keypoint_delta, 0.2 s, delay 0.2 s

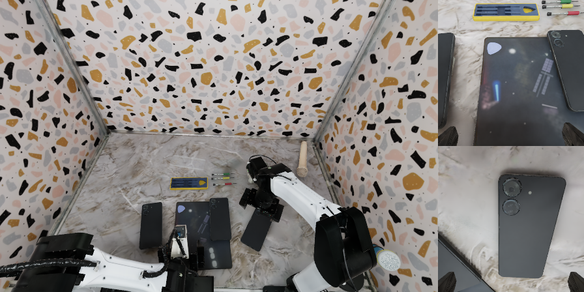R 167 740 350, -1 100 1, 89 1 -45, 100. L -97 750 239, -1 57 82, 100 -2 3, 94. Camera 831, 2 74 68, 100 -3 0

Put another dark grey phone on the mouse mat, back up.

R516505493508501501495498495 L500498500501494507492490506
